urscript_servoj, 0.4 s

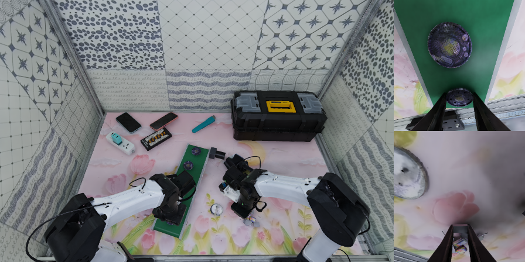R joints 42 97 52 -45 1 -5, 198 -123 13, -1 -1 -100, 73 -68 0, 22. L joints -45 82 48 -55 -2 -25, 159 149 55, -1 0 -100, -34 -94 0, 43. Camera -111 59 887, 64 0 -77, 0 -100 0
servoj([0.7293, 1.6959, 0.9080, -0.7828, 0.0188, -0.0926]) # right
rq_move(192) # right
servoj([-0.7928, 1.4398, 0.8319, -0.9686, -0.0330, -0.4355]) # left
rq_move(130) # left

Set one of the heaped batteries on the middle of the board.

servoj([0.7496, 1.5522, 0.9195, -0.9339, 0.0259, -0.0529]) # right
rq_move(204) # right
servoj([-0.8297, 1.4511, 0.9911, -1.1130, -0.0319, -0.4627]) # left
rq_move(161) # left
